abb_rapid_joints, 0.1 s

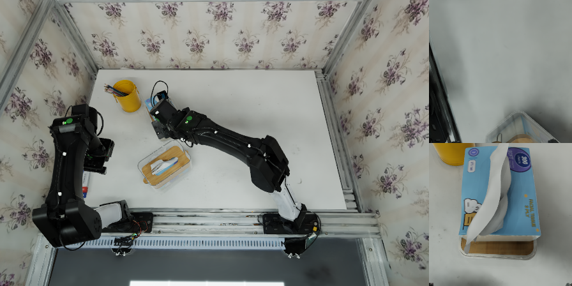R joints 58 120 108 -39 20 23, 337 137 180, 62 32 -72, 47 -88 1, 88. L joints 12 69 66 -86 -3 -72, 169 347 173, 0 6 -100, 99 -11 -1, 58. Camera -160 -32 965, 46 1 -89, 1 -100 -1
T_ROB_R: MoveAbsJ [58.1,120.5,108.5,-38.7,20.2,22.7], vmax, fine, tool0;
T_ROB_R: g_MoveTo 88.3;
T_ROB_L: MoveAbsJ [11.9,69.3,66.3,-86.3,-3.1,-71.8], vmax, fine, tool0;
T_ROB_L: g_MoveTo 58.0;

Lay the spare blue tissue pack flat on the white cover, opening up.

T_ROB_R: MoveAbsJ [55.4,114.4,100.5,-37.8,21.5,24.3], vmax, fine, tool0;
T_ROB_R: g_MoveTo 88.5;
T_ROB_L: g_MoveTo 57.1;
